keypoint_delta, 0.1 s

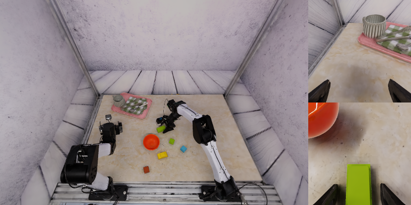R 57 881 497, -57 77 -27, -41 2 91, 60. L -297 798 483, -26 42 87, 97 8 24, 88. Camera 895, 0 76 65, 100 0 0

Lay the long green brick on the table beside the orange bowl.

R499494498502505508505502499 L500500500
